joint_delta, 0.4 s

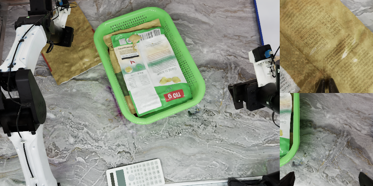R joints 12 57 51 -43 0 0, 278 -246 184, 62 14 -77, 21 -98 -1, 87. L joints 1 138 114 -41 8 16, 564 285 28, 41 -13 -90, -31 -95 0, 5. Camera 41 54 835, 34 -1 -94, -8 -100 -1

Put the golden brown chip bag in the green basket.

R500500500500500500501 L546366377508562628495
